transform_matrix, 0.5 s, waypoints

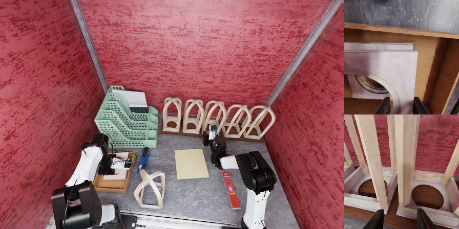R 524 -158 98, 96 20 -20, 21 -98 1, 37. L 211 373 95, 2 -6 -100, -99 -12 -1, 25. Camera -78 53 872, 69 4 -72, 9 -100 3
right matrix: 0.191 0.209 0.959 0.524 0.050 -0.978 0.203 -0.158 0.980 0.009 -0.198 0.098; gripper: 0.037
left matrix: 0.122 -0.992 0.022 0.211 -0.991 -0.123 -0.057 0.373 0.059 -0.015 -0.998 0.095; gripper: 0.025

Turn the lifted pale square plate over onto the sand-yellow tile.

right matrix: 0.092 0.531 0.842 0.501 0.062 -0.847 0.527 -0.130 0.994 0.004 -0.110 0.164
left matrix: 0.094 -0.994 0.051 0.244 -0.909 -0.107 -0.404 0.294 0.407 -0.008 -0.913 0.134; gripper: 0.000
